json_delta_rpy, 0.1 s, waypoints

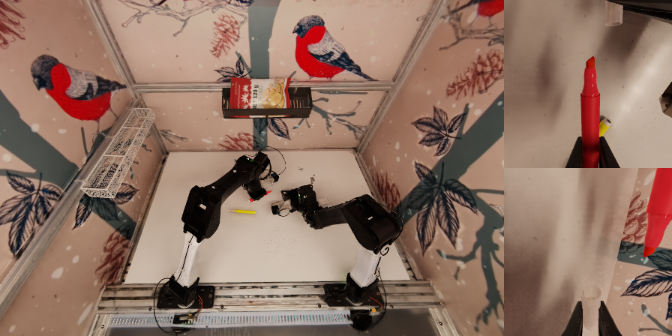R 413 -91 50, 77 43 -47, 41 24 88, 14. L 373 38 86, 7 -15 -99, -88 -47 1, 14. Camera -118 64 881, 64 0 -77, -1 -100 0

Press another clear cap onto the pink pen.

{"right": {"position": {"x": 10.1, "y": 17.1, "z": 30.6}, "rotation": {"roll": 4.0, "pitch": -5.4, "yaw": -1.5}, "grip": 0.00}, "left": {"position": {"x": -0.3, "y": -0.2, "z": 0.0}, "rotation": {"roll": -0.6, "pitch": -0.4, "yaw": -0.4}, "grip": 0.00}}
